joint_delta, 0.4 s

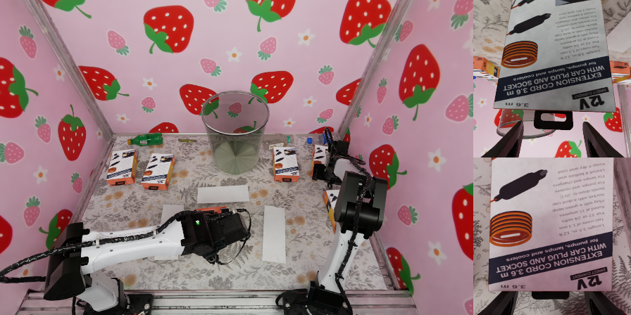R joints -16 120 82 -27 0 -1, 467 -436 41, 42 -11 -90, -25 -97 0, 72. L joints -71 94 75 -54 -49 111, 230 21 189, 77 6 -63, -9 100 -2, 65. Camera -116 -57 885, 63 0 -77, -1 -100 0

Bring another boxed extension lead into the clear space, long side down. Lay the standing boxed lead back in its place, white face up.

R502510493509501502501 L508517502505505503499
